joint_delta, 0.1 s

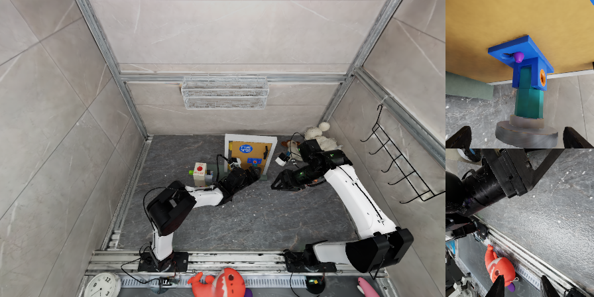R joints 12 78 81 -82 -38 4, 220 -154 258, 2 63 -77, 21 -76 -62, 34. L joints -49 108 59 26 -3 -68, 354 -92 142, 65 -66 -38, -2 -52 85, 83. Camera -120 63 901, 64 0 -77, 0 -100 0

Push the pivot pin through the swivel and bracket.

R449526491474527360499 L500449466496498499501
